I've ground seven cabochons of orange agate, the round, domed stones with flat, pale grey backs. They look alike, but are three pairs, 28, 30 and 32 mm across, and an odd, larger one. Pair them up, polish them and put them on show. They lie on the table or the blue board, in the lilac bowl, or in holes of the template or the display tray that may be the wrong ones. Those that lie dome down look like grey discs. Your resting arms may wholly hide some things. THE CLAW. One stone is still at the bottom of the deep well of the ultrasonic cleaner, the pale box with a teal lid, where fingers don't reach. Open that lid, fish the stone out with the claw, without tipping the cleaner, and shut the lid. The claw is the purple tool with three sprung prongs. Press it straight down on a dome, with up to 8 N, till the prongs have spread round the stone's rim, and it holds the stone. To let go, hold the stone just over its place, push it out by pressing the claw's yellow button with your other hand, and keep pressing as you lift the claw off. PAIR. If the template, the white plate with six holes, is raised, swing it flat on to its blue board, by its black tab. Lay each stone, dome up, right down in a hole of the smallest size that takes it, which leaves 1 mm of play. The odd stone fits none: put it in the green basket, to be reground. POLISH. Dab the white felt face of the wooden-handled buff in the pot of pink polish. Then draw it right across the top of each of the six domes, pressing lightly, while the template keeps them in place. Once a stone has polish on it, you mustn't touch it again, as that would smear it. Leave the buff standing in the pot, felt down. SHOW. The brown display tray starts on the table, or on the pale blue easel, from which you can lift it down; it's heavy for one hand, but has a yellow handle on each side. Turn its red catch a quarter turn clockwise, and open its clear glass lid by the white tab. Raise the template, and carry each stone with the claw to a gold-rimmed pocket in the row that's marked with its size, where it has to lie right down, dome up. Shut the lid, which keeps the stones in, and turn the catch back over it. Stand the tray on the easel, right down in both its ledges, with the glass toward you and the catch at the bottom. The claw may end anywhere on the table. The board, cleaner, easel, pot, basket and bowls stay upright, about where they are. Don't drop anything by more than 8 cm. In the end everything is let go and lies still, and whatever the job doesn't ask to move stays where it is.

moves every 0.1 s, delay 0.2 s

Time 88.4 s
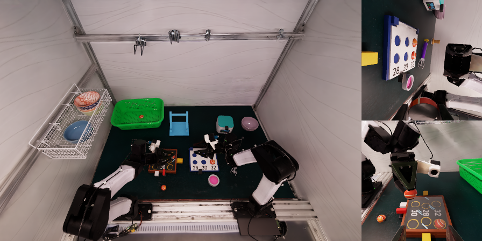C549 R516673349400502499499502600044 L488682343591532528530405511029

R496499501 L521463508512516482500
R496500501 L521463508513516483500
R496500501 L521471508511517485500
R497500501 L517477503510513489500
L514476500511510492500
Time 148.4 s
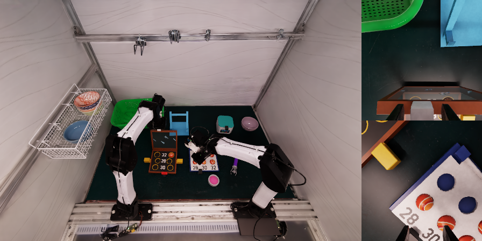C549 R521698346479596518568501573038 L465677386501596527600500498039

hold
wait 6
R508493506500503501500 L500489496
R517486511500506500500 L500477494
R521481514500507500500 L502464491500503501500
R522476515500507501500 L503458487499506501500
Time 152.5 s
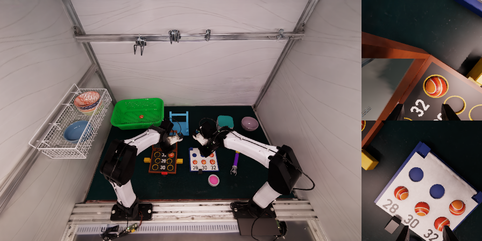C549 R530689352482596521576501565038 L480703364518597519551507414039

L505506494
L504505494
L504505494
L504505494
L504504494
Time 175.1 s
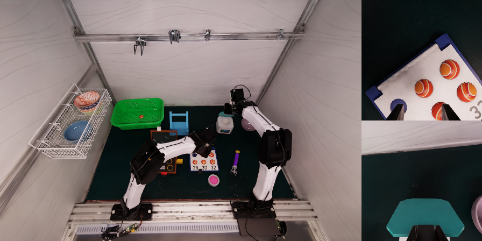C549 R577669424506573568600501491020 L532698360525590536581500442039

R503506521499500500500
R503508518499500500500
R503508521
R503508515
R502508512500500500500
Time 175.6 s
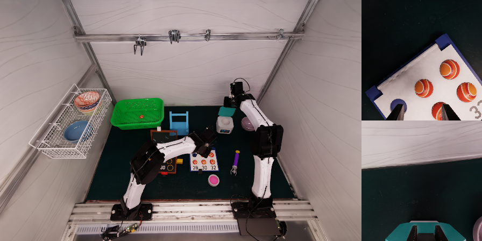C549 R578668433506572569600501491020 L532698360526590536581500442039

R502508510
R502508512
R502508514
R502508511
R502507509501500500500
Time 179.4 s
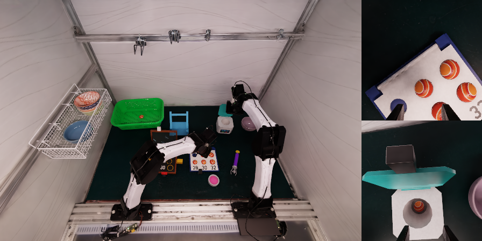C549 R581675417506588547599502484037 L532698360526590536581500442039

R501501456492505505500
R500497465494504505500
R501499464494504505500
R501501462494505505500
R501505456492505505500
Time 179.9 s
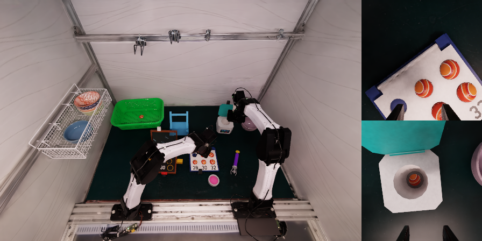C549 R581682404504593536598504480037 L532698360526590536581500442039

R500499467495504504500
R500500468495504504500
R500503464494504504500
R501507457492505505500
R500501466494504504500
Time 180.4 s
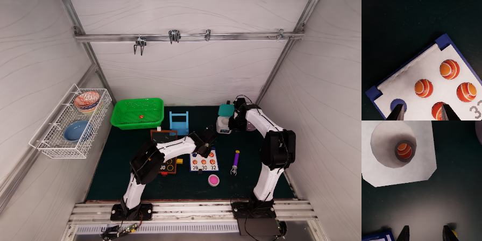C549 R582690389501597523597505476037 L532698360526590536581500442039

R500501467494505505500
R500503465492505505500
R500508457490505505500
R500502468492504504500
R499502466491504504500
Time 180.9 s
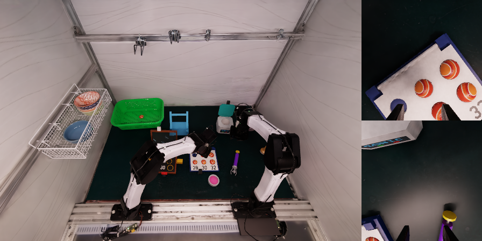C549 R583696377498599513596506471037 L532698360526590536581500442039

R499503465490504504500
R500504462489504504500
R500504464488505504500
R499501469489505504500
R499499471490504504500
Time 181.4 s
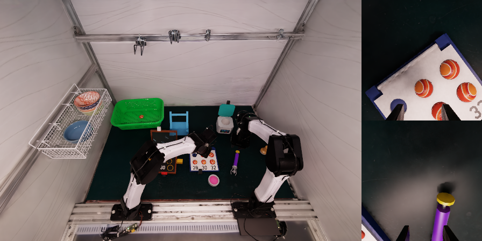C549 R583703365494600500594505467037 L532698360526590536581500442039

R499498474491503503500
R500499477492503503500
R501499481494502502500
R501500483494502502500
R501501484494502502500
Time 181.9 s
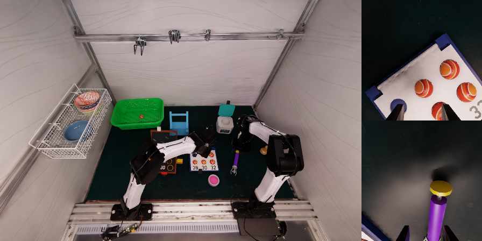C549 R584706360492599493593505464037 L532698360526590536581500442039

R501500487495501502500
R501501488496501501500
R501503490496500501500
R500502491496500501500
R500500492497500501500
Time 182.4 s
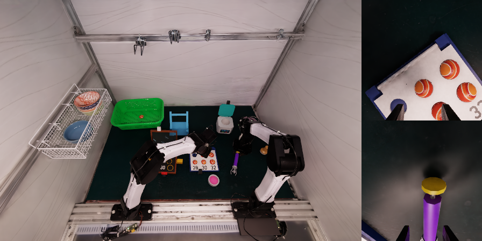C549 R585708358490599491592505462037 L532698360526590536581500442039

R499499491496500501500
R499498490496500501500
R499497490496500501500
R499498490496500501500
R499498491496500501500
R499498491497499500500
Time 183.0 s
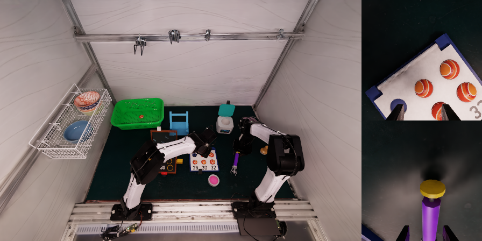C549 R585708358490599491592506461037 L532698360526590536581500442039

R499498494
R500498496
R500498499
R500498500
R500498501
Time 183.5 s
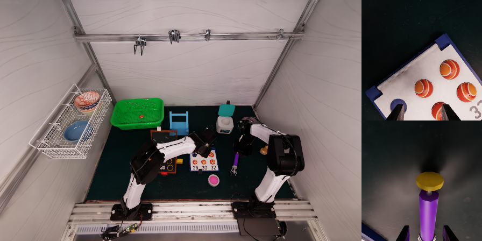C549 R585708356490599487592505462037 L532698360526590536581500442039

R500498501
R500498501
R500498501
R501498501
R501498502
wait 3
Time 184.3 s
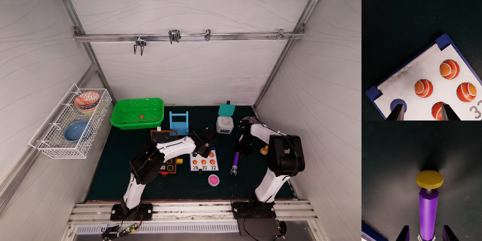C549 R585708355490599488592505462037 L532698360526590536581500442039

R502506501494500500500
R502511501490500500500
R502515502487500500500
R502517500490500500500
R502515497493500500500
R502513497495500500500
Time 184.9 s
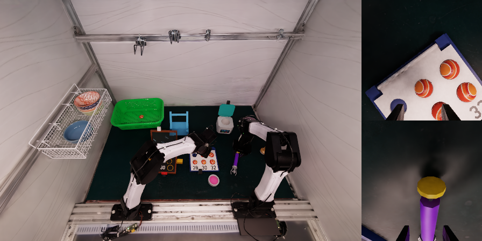C549 R585710357490598481592503462037 L532698360526590536581500442039

R501514498496500500500
R501514498496500500500
R501514499497500500500
R501515499
R501515499
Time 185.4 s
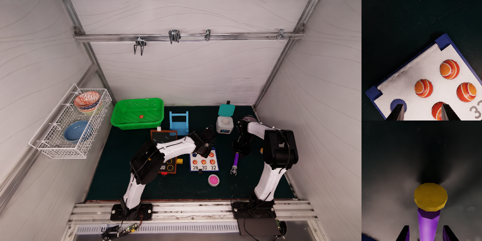C549 R586712356490597478592501462037 L532698360526590536581500442039

R501514498497500500500
R501512498
R501511498
R501510498
R501509498
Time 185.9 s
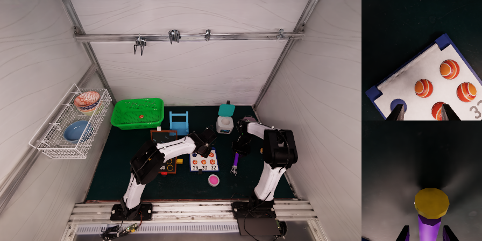C549 R586713356490597478593501462037 L532698360526590536581500442039

R501505499
hold
hold
hold
R500500500500500500462
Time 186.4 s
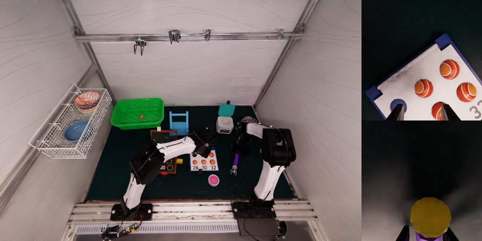C549 R586716356490597476592501462037 L532698360526590536581500442039

R500500500500500500462
R500500500500500500480
R500500500500500500480
R500500500500500500480
R500487500
R499475499
R499462504507499499490
R499450510515497498490
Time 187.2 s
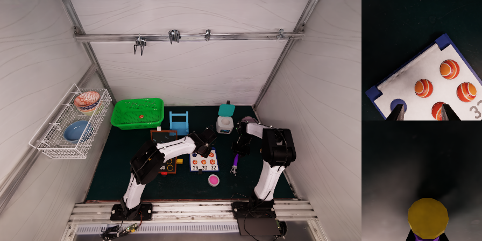C549 R586715355490596475592500462021 L532698360526590536581500442039

R498446515523495497490
R499449516526493497490
R498458516527492496490
R497464517527492496490
R497465522529492495490
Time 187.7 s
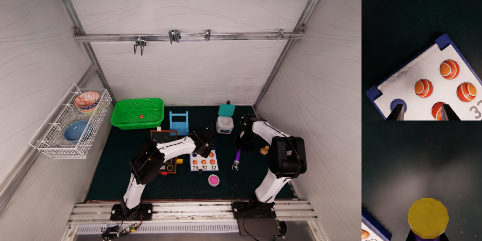C549 R586700359492600495594506466021 L532698360526590536581500442039

R497462527531492495490
R497461530532492495490
R497460532532492495490
R497460534533493495490
R497459535534493496490
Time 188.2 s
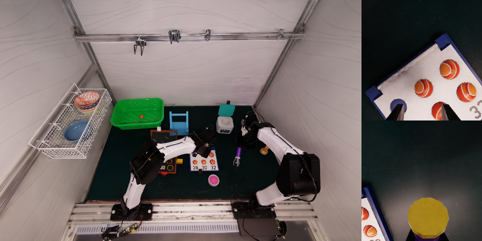C549 R585690363495597524597510477021 L532698360526590536581500442039

R497458536535493496490
R496456537536492496490
R495454539537492495490
R495452540538492495490
R495450541539492496490
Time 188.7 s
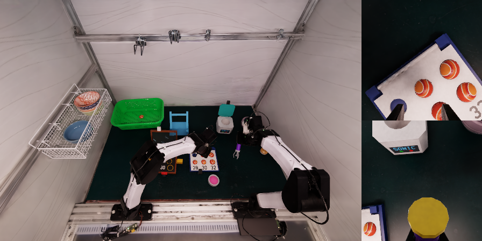C549 R585682370496585553599512489021 L532698360526590536581500442039

R495447541540492496490
R495443543541492496490
R495439543542492497490
R493431549542492497490
R493438539534494499490
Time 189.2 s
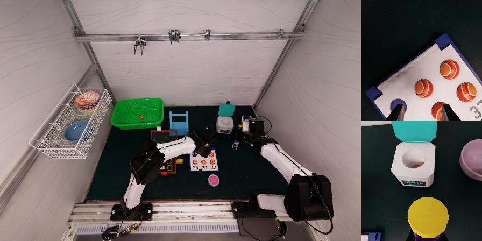C549 R584676380494565576600507501021 L532698360526590536581500442039

R493436543534493498490
R491434550530494499490
R492440543525495500490
R489432549524495500490
R489436549521496501490
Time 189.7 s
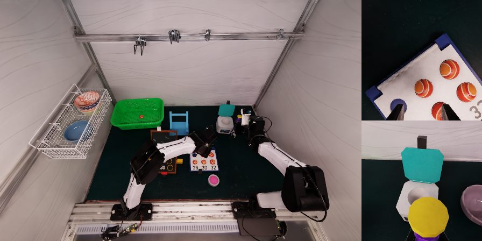C549 R583668394491544589600502509021 L532698360526590536581500442039

R489443552518497501490
R491454542515498501490
R492469531513498501490
R491475525512498501490
R491478523512498501490
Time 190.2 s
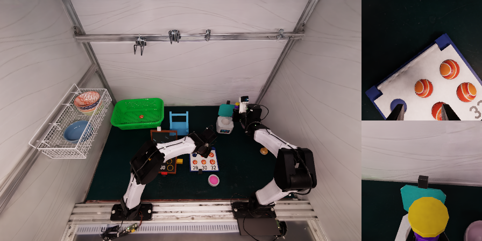C549 R582660411490536593599501511021 L532698360526590536581500442039

R491474520513498501490
R490470516514498501490
R490467513515498501490
R490467512515498501490
R490470511514499501490
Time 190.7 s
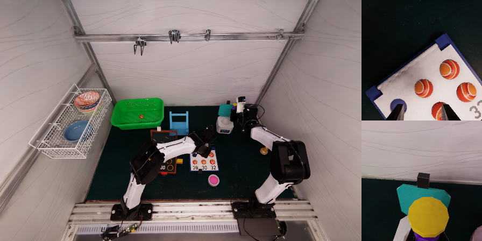C549 R581665415489537592599501511021 L532698360526590536581500442039

R491474510512499501490
R491477508511499501490
R491479507511499501490
R493477506511499501490
R493477506511499501490
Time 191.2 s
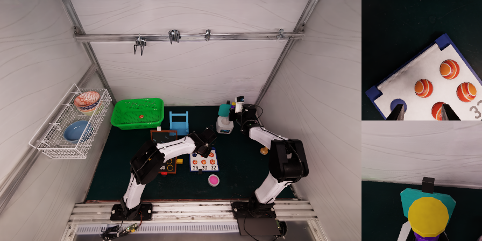C549 R579665417488535593599501512021 L532698360526590536581500442039

R495477505510500501490
R495477505510500501490
R495477505509500501490
R495477505509500501490
R496479504509500501490
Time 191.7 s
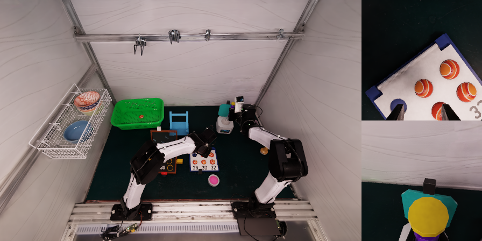C549 R578665417488533594599501513021 L532698360526590536581500442039

R498481504508500501490
R500485503506500501490
R500491501503500501490
R500495500
R500497500
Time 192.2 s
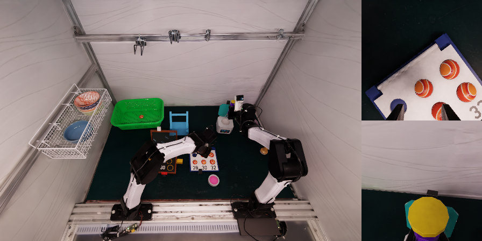C549 R577661418487526596599500513021 L532698360526590536581500442039

R500497500
R500497500
R500497500
R500498500
R500498500
R500498500
R500497500
R500498500
R500498500
R499506500
R498514500
R498524500
R498536499
R499548499
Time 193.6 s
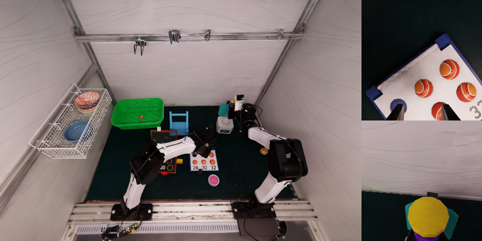C549 R577660418487525596599501513021 L532698360526590536581500442039

R498552500
R498548500
R498540500
R498530499
R498525499
